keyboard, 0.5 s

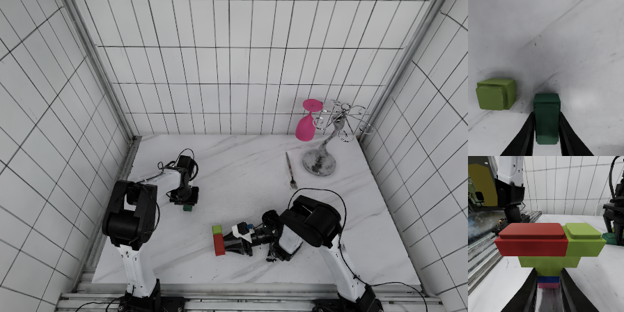R -34 853 315, -98 10 -18, -18 1 98, 31. L -187 874 493, 1 99 16, 100 0 -6, 31. Camera 893, 0 76 64, 100 0 0

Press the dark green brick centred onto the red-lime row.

R> x31 L> d10 r73 s16 q1 x31
